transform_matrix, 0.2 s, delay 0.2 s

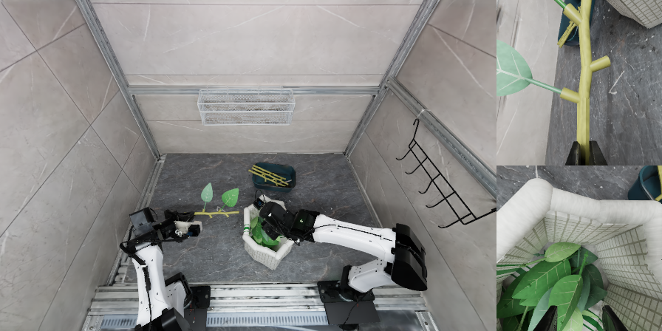R 230 -26 148, 53 24 -81, 66 -72 21, 37. L 245 276 191, 68 -57 -46, -59 -6 -80, 8. Camera -127 77 902, 65 -3 -76, -4 -100 1
right matrix: 0.533 0.657 0.533 0.230 0.646 -0.723 0.244 -0.026 0.546 0.214 -0.810 0.148; gripper: 0.037
left matrix: -0.432 -0.590 0.682 0.245 -0.818 -0.062 -0.572 0.276 0.380 -0.805 -0.456 0.191; gripper: 0.008

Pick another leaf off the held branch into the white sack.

right matrix: 0.560 0.728 0.395 0.244 0.626 -0.684 0.375 -0.001 0.543 0.037 -0.839 0.197; gripper: 0.038
left matrix: -0.434 -0.588 0.683 0.246 -0.818 -0.062 -0.572 0.277 0.378 -0.807 -0.454 0.194; gripper: 0.000
